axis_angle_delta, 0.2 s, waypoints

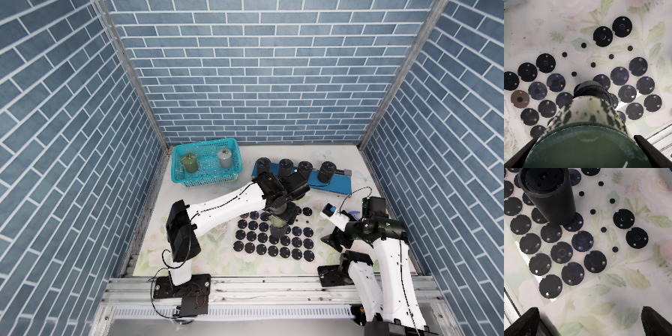R 129 -248 142, 38 44 -82, 77 -64 1, 86. L 191 -65 199, 26 -20 -95, -58 -81 1, 78. Camera -154 53 883, 63 -3 -78, -6 -100 -1

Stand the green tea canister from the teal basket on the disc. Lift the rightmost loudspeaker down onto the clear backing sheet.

right position: -0.4 0.6 0.6; rotation: 0.69 -0.11 0.71 2.6; gripper: 8.6
left position: 0.0 -1.2 -1.4; rotation: 0.88 0.32 0.36 1.8; gripper: 6.6
